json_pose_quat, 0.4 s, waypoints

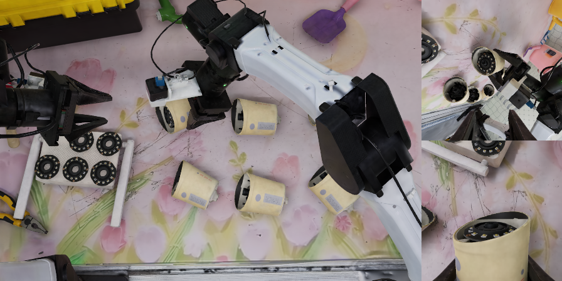R 337 114 46, -24 52 -82, 93 37 -4, 62. L 290 241 164, 26 -72 -65, 72 -31 62, 39. Camera -5 2 861, 33 8 -94, 3 -100 -7
{"right": {"position": [0.337, 0.114, 0.046], "rotation": [0.259, -0.540, -0.786, -0.155], "gripper": 0.062}, "left": {"position": [0.290, 0.241, 0.164], "rotation": [0.414, 0.806, 0.418, -0.056], "gripper": 0.039}}

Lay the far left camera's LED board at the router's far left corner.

{"right": {"position": [0.326, 0.133, 0.099], "rotation": [0.337, -0.514, -0.757, -0.221], "gripper": 0.021}, "left": {"position": [0.290, 0.226, 0.172], "rotation": [0.443, 0.806, 0.391, -0.033]}}
